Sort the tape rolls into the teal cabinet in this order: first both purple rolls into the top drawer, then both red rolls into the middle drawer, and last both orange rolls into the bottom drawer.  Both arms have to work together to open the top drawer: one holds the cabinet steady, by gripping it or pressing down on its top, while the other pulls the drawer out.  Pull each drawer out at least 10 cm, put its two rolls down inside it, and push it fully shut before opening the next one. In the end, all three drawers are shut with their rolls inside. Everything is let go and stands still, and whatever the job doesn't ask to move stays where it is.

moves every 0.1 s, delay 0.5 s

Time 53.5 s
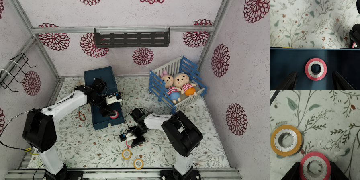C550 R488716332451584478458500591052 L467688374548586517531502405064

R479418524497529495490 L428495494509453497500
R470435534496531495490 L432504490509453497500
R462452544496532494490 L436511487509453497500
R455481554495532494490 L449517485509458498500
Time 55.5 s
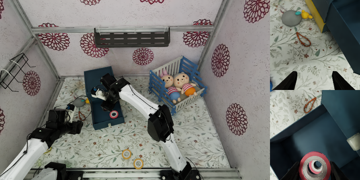C550 R454677372456589512533503594052 L412690354506577563599502488064

R499497502
R500498501
R500498501
hold
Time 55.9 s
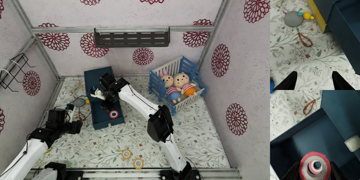C550 R453675372456588514533501594052 L412690354505577564599503489064

hold
hold
hold
hold
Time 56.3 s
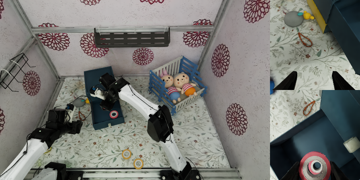C550 R453675373455588515533501594052 L412690354505577564599503489064

R498507499501500500490
R495515497
R493527498502501500490
R490531497
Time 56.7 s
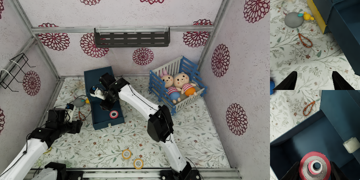C550 R452675373455588515533501594052 L412689354505577564599503489064

R486529500504501501490
R484525503504501503490
R485520506504501503490
R489521505
R492522503
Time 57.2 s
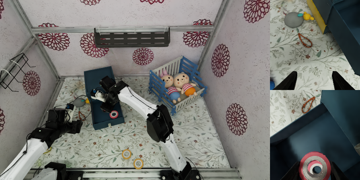C550 R452683373456589514533501594052 L412689354505577564599503488064

R494526500
R496526498498501498490
R498523497497501497490
R499518497498501497490
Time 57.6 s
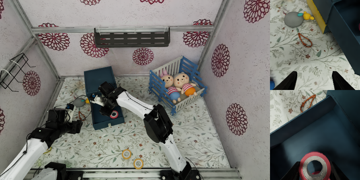C550 R449689373454587517533498594052 L412689354505577564599503488064

R499516496498501497490
R499515496498500498514
R499516496498500498513
R502506496498500498509
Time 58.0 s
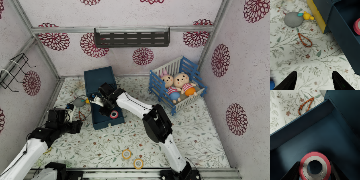C550 R447691374453586519533497594052 L412689354505577564599503488064

R504494496498501498500
R508472495
R511452495
R513436495
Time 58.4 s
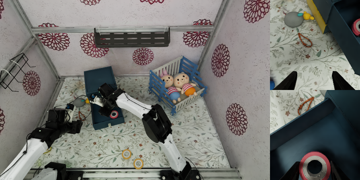C550 R447692374453586519533497594059 L412689354505577564599503488064

R516429494
R520435490
R521441486
R522457483500502500500
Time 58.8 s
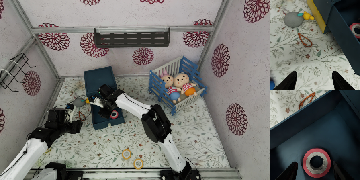C550 R447692373455588517533499594063 L412689354505577564599503488064

R521467481501504501500
R519475478504508504500
R515478479507512507500
R511477473513518513494
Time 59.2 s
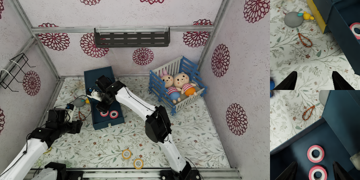C550 R448675373454587519533498594063 L412689354505577564599503488064

R507474469518523518494
R508474466522529523492
R506472468526533527495
R505484479527537529493
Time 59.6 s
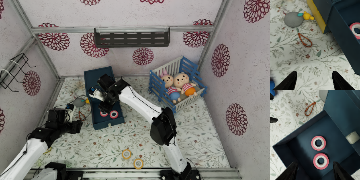C550 R454671367456588520538498593063 L412689354505577564599503488064

R505496488527540530495
R504509503526542531492
R504515512526542531495
R502509520525539531494
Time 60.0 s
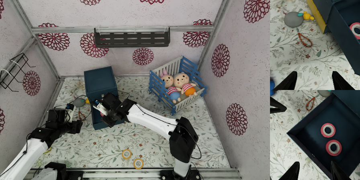C550 R460674350455582537553491584055 L412689354505577564599503488064

R501507521523535529500
R502496519519528525500
R503488515515522522500
R504482511511515517500
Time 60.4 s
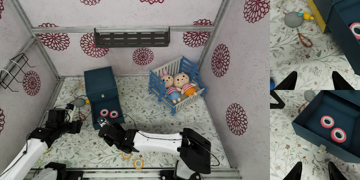C550 R462683339458563566576485563046 L412689354505577564599503488064

R504483508507510512500
R505487505505507507500
R505491504504505504500
R505493503503504502500
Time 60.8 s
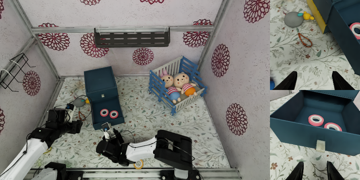C550 R462693341470542586592490537042 L412689354505577564599503488064

R504494503502503501500
R504496502502503500500
R503497501
R502498501
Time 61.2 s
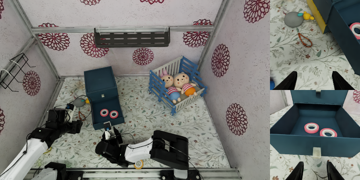C550 R462691343473534590596499529042 L412689354505577564599503488064

hold
hold
hold
R497500506
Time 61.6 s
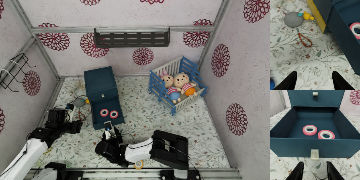C550 R463689344475532591596499526042 L412689354505577564599503488064

R495499512
R492499520
R489499526499498501500
R484497538
R479496545499496501500
R475495554499496501500
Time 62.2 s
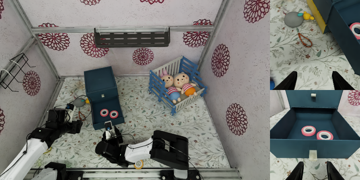C550 R463689344476531592597499525042 L412689354505577564599503488064

R474495559500495500500
R473495561500495500500
R473495561500494500500
R474496555500494500500
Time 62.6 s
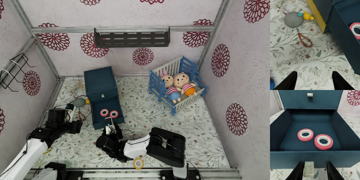C550 R463690352478531592597499523042 L412689354505577564599503488064

R477496549500493500500
R481497535499494500500
R485498526499494499500
R488499518499495499500
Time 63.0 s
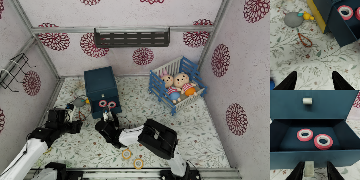C550 R457690370480532593598499521042 L412689354505577564599503488064

R490499515499495499500
R492500511499496499500
R494500509499496499500
R495500507500496499500
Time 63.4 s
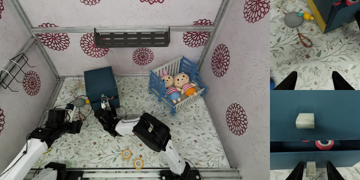C550 R452689384479531593598501522042 L412689354505577564599503488064

R495501507500496499500
R496500507500497499500
R496500507500497500500
R497499506
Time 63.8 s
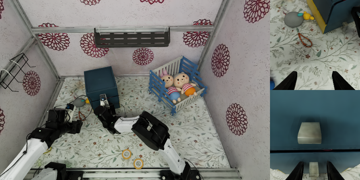C550 R450689387478532592597501524042 L412689354505577564599503488064

R498499504
R498499502
R499499502
R499498502
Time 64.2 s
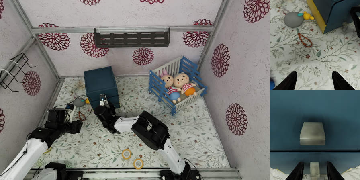C550 R450689388477532592597500525042 L412689354505577564599503488064

R501499494
R503499486
R505499476
R507500466
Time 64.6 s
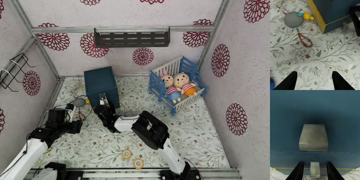C550 R450690388476532591597499526042 L412689354505577564599503488064

R506505469
R503504476502502503500
R503515486503503505500
R506531491502504504500
R505540497501504502500
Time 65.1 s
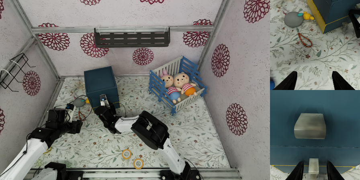C550 R451693387475534591596498527042 L412689354505577564599503488064

R503541502500504500500
R501522508500503501500
R498503513502503503500
R496490515502503504495
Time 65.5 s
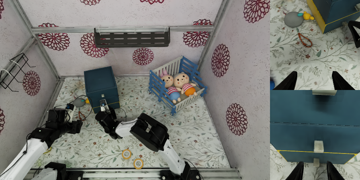C550 R450696382473532591596499529042 L412689354505577564599503488064

R496491513502502503495
R498498504
R500504498
R501506494
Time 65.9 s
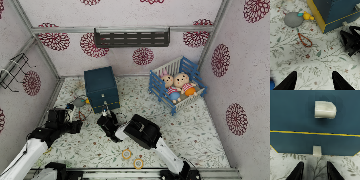C550 R450710383475534590596497528042 L412689354505577564599503488064

R501504495
R501503495
R501504495
R501504495
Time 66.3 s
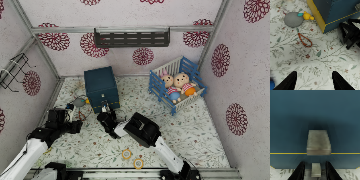C550 R449706388475531592597501526038 L412689354505577564599503488064

R502503496
R503503497
R503504497
R503503497
R502502498
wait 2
R500498499
R499498499
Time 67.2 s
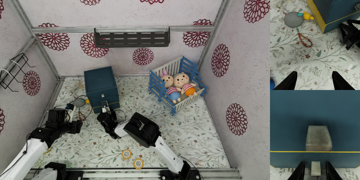C550 R449707388475531592597501526038 L412689354505577564599503488064

R499498499
R499498499
R500498500
R500498500
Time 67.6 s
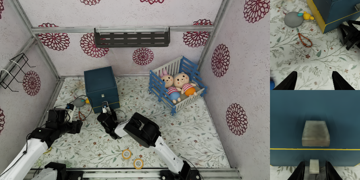C550 R450708388476532592597500525038 L412689354505577564599503488064

R500498501
R500498501
R500498501
R500498501
R500498501
R500498501500500501471
R500498501500500501470
R500498501500500501485
R499498501500500501494
R502499491500500501494
R505499481500500501494
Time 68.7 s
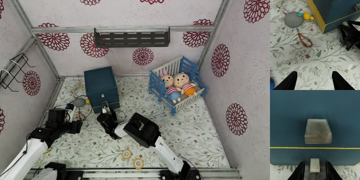C550 R450708387476532592597499525031 L412689354505577564599503488064

R511499460
R516499445
R518500436
R519500434
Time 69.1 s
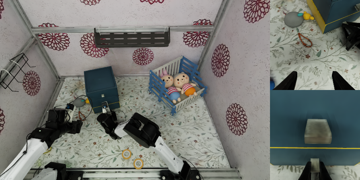C550 R450708387476532592597499525015 L412689354505577564599503488064

R518500438
R517499441
R513499455
R510499466
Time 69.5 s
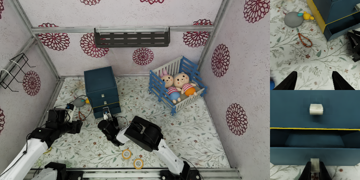C550 R454708374475532591597500526015 L412689354505577564599503488064

R505499482
R502498490
R501498496
R501498497
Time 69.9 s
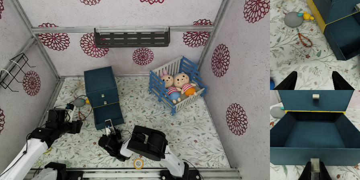C550 R459708354475532591597500526015 L412689354505577564599503488064

R501498497
R501498497
R501498498
R501498499
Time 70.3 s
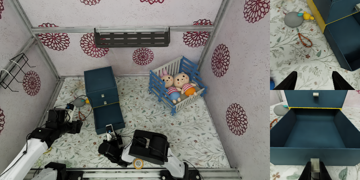C550 R461708349475532592597500526015 L412689354505577564599503488064

hold
hold
hold
hold
hold
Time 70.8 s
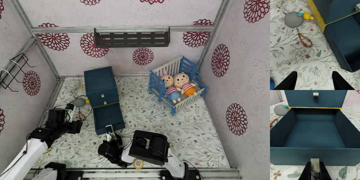C550 R461708348476532592597500526015 L412689354505577564599503488064

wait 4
R501499501501500500520
R500499501501500500520
R502497493500500500518
R503497484499498500505
R512497470496492496510
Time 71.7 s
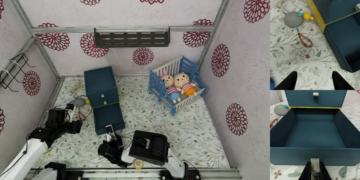C550 R461708348476532592597500526015 L412689354505577564599503488064

R521499460492486493508
R532504456487478487512
R535508455482471484508
R537513453479466480513
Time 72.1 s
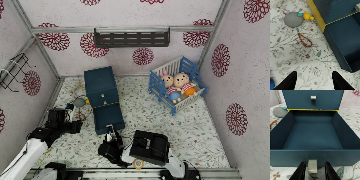C550 R462707347477530593597500524036 L412689354505577564599503488064

R536518449477462477509
R537522446476460475513
R540527444476459472508
R544530443476459470512
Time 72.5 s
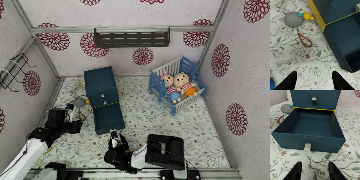C550 R471702336468535588594497535050 L412689354505577564599503488064

R548532442476459469508
R547533445477462470509
R544532448478465472506
R535528456481472477505
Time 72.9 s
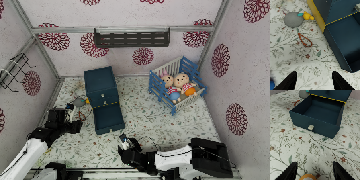C550 R483697324448553568577495563066 L412689354505577564599503488064

R525519463484477482500
R513509472488484489500
R504503480491489494500
R500500486493492498500
